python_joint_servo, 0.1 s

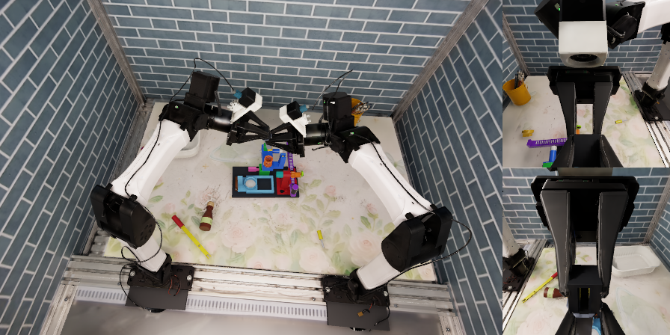R joints 24 96 90 -28 -62 -32, 331 -2 335, 0 97 -26, 100 0 0, 22. L joints -21 97 100 -42 65 36, 328 21 366, -1 -96 -28, -100 1 2, 22. Camera -107 35 911, 51 2 -86, 7 -100 2
right.servo_j([0.411, 1.679, 1.567, -0.494, -1.091, -0.553])
right.gripper.move(0.022)
left.servo_j([-0.361, 1.699, 1.748, -0.737, 1.127, 0.623])
left.gripper.move(0.022)

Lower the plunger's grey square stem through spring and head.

right.servo_j([0.410, 1.683, 1.564, -0.491, -1.093, -0.549])
right.gripper.move(0.015)
left.servo_j([-0.361, 1.704, 1.755, -0.722, 1.124, 0.623])
left.gripper.move(0.011)
